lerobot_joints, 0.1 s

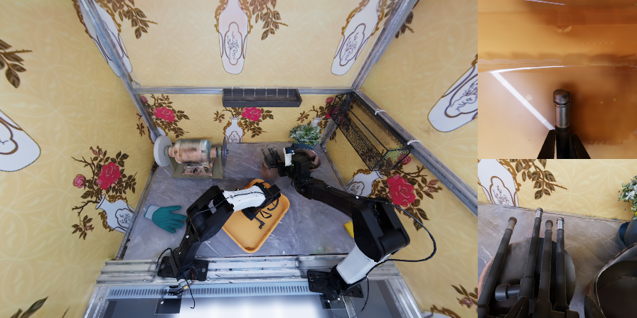R joints 24 104 63 15 7 1, 489 -119 154, 87 23 -44, 27 -96 4, 45. L joints -51 120 84 -59 -14 -105, 260 46 19, 13 23 -97, 81 -59 -3, 10. Camera -45 74 796, 64 5 -77, 8 -100 0
{"right_j1.pos": 23.5, "right_j2.pos": 104.5, "right_j3.pos": 62.8, "right_j4.pos": 15.3, "right_j5.pos": 7.2, "right_j6.pos": 1.3, "right_grip.pos": 51, "left_j1.pos": -51.1, "left_j2.pos": 119.8, "left_j3.pos": 83.7, "left_j4.pos": -58.5, "left_j5.pos": -14.3, "left_j6.pos": -105.1, "left_grip.pos": 12}

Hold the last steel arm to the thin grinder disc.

{"right_j1.pos": 23.8, "right_j2.pos": 101.2, "right_j3.pos": 63.8, "right_j4.pos": 13.3, "right_j5.pos": 5.8, "right_j6.pos": -1.5, "right_grip.pos": 50, "left_j1.pos": -51.0, "left_j2.pos": 117.1, "left_j3.pos": 89.6, "left_j4.pos": -68.1, "left_j5.pos": -14.7, "left_j6.pos": -105.2, "left_grip.pos": 0}
